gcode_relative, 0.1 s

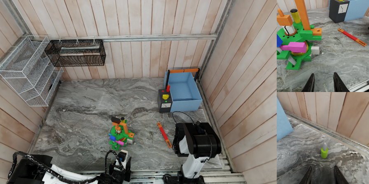R 272 -433 29, 52 -76 -40, -82 -57 1, 38. L 103 -19 114, 86 -30 -42, -33 -94 0, 32. Camera -115 -96 903, 63 1 -78, -2 -100 -3

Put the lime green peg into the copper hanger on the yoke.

T1 G91 G1 X-0.1 Y0.5 Z-0.3 A0.0 B0.0 C0.0 S38.3
T2 G91 G1 X0.0 Y0.0 Z0.0 A0.0 B0.0 C0.0 S32.3
